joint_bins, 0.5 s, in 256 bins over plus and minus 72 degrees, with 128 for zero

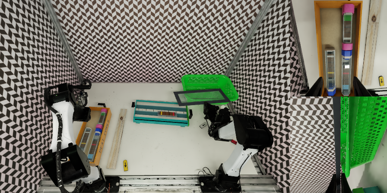R joints -8 105 28 69 -13 89, 437 -320 122, 98 11 -15, -15 0 -99, 5. L joints 21 81 81 -75 7 24, 274 391 215, 26 -2 -97, -7 -100 0, 44. Camera -129 80 883, 63 -1 -77, -1 -100 1

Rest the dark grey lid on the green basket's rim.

126 141 130 137 131 128 0 128 128 128 128 128 128 123
